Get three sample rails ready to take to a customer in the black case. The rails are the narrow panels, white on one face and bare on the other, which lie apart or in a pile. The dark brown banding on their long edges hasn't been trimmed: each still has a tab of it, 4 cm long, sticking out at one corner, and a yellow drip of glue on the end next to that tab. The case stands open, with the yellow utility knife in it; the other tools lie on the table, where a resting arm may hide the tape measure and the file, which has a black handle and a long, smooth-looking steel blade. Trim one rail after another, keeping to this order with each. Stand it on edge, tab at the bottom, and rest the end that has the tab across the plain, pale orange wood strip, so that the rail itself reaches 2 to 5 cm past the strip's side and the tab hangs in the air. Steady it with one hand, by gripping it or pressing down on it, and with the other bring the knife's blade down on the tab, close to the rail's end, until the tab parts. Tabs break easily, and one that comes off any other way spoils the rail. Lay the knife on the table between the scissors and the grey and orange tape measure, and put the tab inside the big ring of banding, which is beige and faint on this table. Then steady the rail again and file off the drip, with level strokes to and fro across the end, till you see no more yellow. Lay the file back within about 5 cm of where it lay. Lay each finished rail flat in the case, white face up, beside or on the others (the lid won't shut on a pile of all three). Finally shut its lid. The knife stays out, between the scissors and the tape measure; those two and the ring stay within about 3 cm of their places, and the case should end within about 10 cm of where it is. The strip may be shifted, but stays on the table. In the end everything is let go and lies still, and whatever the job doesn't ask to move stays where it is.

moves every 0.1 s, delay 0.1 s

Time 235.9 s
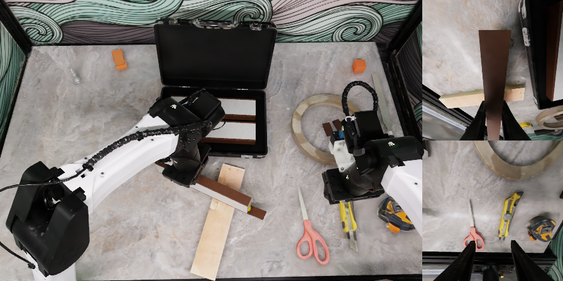C563 R572686311504600503600496507055 L489688323508600497547499588022

R517516482479511502500
R512514482483507502500
R509512484486503502500
R508511486489501502500
R508510487491500501500
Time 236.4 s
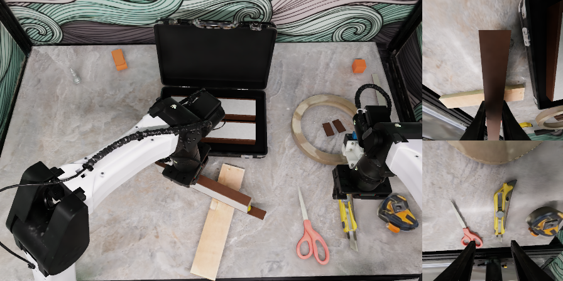C563 R578691310502600490600497495055 L489688323508600497547499588022

R507511487491499501500
R506512487491498501500
R506514486491498501500
R507514485491498501500
R506514484490498501500
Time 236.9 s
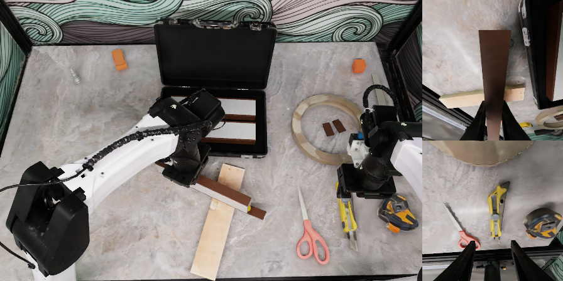C563 R580692311502600491600498494055 L489688323508600497547499588022

R504513483490498501500
R502511483490498501500
R501510482490497501500
R501509482490498501500
R500509482490498501500
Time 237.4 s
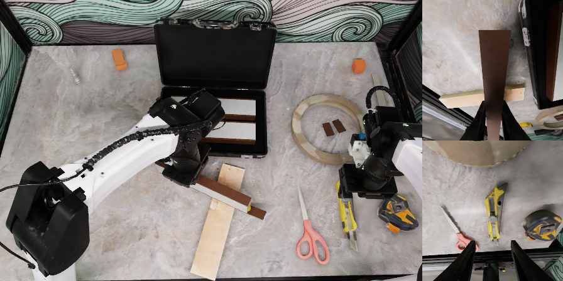C563 R581693312502600491600498494055 L489688323508600497547499588022

R500509482490498501500
R500507483491498501500
R500503487494499501500
R500500492496499500500
R500500496
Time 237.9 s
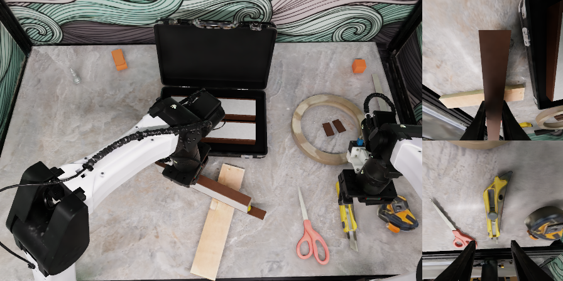C563 R581696308501599484600498496055 L489688323508600497547499588022

hold
hold
hold
hold
R501511503 L500508499
R502520504 L500514500499499499490
